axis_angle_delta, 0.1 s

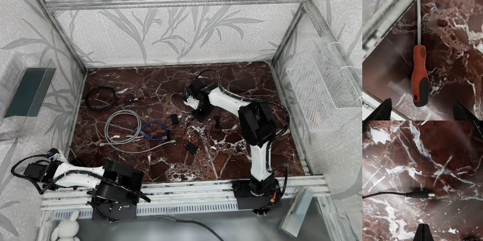R 348 -86 42, 9 10 -99, 71 -70 0, 0. L 102 459 85, 43 16 -89, 61 -78 15, 64. Camera -144 20 939, 47 -1 -88, -4 -100 -1

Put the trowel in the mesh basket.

right position: 0.3 0.7 -2.3; rotation: 0.62 -0.76 -0.18 1.0
left position: 0.0 0.0 0.0; gripper: 6.3
